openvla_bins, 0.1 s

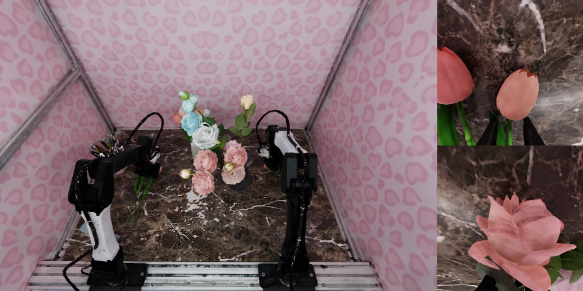R 280 120 1008, 21 68 70, 80 -53 27, 27. L -319 146 1011, 3 50 87, 98 16 -13, 28. Camera 885, -1 -65 -76

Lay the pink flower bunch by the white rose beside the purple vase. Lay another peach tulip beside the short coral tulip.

127 127 126 127 128 128 77 128 127 126 128 128 128 78
